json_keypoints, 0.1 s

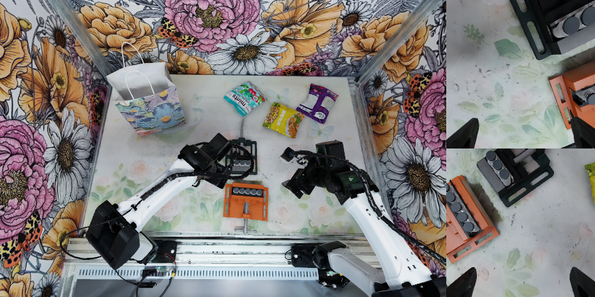R 263 -184 153, 29 37 -88, 81 -58 3, 92. L 264 90 113, 14 -11 -99, -44 -90 4, 89. Camera 58 51 912, 35 0 -94, 4 -100 1
{"right": {"points": [227.7, -228.1, 258.5, 217.4, -151.0, 151.3, 308.6, -216.3, 154.3]}, "left": {"points": [247.9, 102.3, 231.4, 240.2, 40.7, 115.2, 288.1, 138.7, 111.3]}}

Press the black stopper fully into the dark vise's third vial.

{"right": {"points": [218.7, -238.7, 254.2, 203.3, -160.7, 148.1, 295.7, -225.4, 147.1]}, "left": {"points": [227.2, 143.3, 247.0, 229.1, 71.9, 135.2, 291.1, 166.3, 133.0]}}
